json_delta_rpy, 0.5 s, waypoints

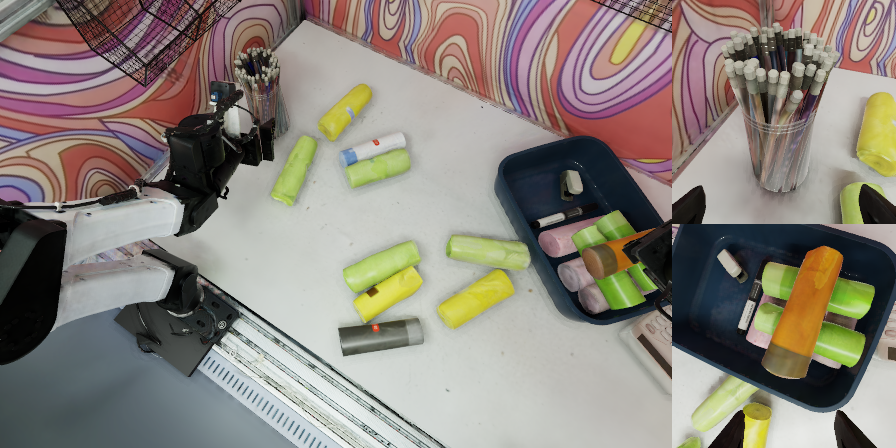R 399 -283 214, 46 1 -89, -32 -93 -17, 55. L 327 387 134, 89 33 -32, 35 -94 0, 91. Camera 42 -5 699, 32 22 -92, 55 -84 -1

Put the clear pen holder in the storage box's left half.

{"right": {"position": {"x": -73.9, "y": 20.2, "z": -8.1}, "rotation": {"roll": -15.4, "pitch": -16.2, "yaw": 23.7}}, "left": {"position": {"x": 4.0, "y": 1.2, "z": 9.5}, "rotation": {"roll": 0.4, "pitch": -1.5, "yaw": -0.1}, "grip": 1.00}}
